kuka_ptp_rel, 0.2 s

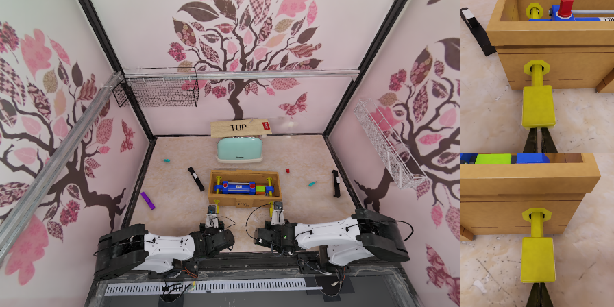R joints 77 81 33 -33 48 77, 170 -123 56, 75 -6 -66, -8 -100 1, 2. L joints -74 70 15 -4 -54 -54, 187 141 53, 86 -8 -50, -8 -100 2, 3. Camera -128 71 888, 64 -1 -77, -2 -100 -1

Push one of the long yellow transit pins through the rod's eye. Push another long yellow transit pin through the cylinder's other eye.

R: PTP_REL {A1 -1.33, A2 -0.18, A3 -0.19, A4 1.11, A5 -0.12, A6 -2.36}
R: GRIP(1.1)
L: PTP_REL {A1 0.89, A2 1.12, A3 0.32, A4 1.23, A5 0.32, A6 1.02}
L: GRIP(2.2)
